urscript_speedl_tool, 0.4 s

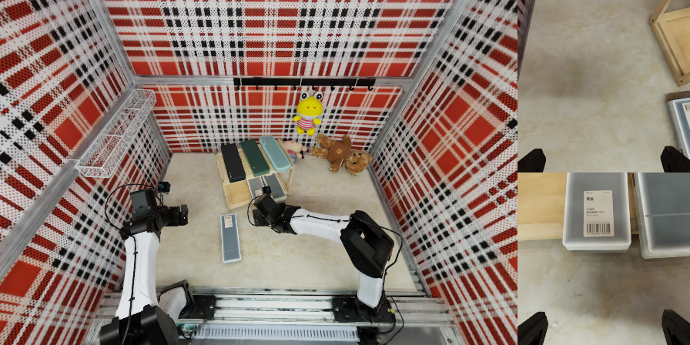R 39 805 448, -15 77 62, 97 -2 25, 86. L -313 694 387, 0 77 64, 100 -2 2, 86. Camera 882, 0 77 64, 100 0 0

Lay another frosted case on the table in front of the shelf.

speedl(in_tool([0.001, -0.001, -0.001, 0.00, 0.00, 0.00]), a=5) # right
rq_move(0) # right
speedl(in_tool([0.014, -0.017, 0.000, -0.01, 0.02, 0.01]), a=5) # left
rq_move(1) # left
